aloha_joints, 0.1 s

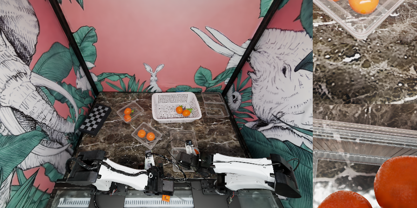R joints 71 67 37 -50 25 62, 129 -138 78, 44 2 -90, 11 -99 3, 73. L joints -94 86 49 -57 -47 -104, 100 76 101, 72 -1 -69, 8 -99 10, 79. Camera -122 61 882, 64 -1 -77, 0 -100 1
[-1.639, 1.508, 0.855, -0.997, -0.820, -1.811, 0.84, 1.244, 1.161, 0.644, -0.871, 0.434, 1.075, 0.78]

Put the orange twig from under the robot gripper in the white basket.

[-1.639, 1.508, 0.855, -0.997, -0.820, -1.811, 0.85, 1.248, 1.154, 0.899, -1.169, 0.471, 1.086, 0.72]
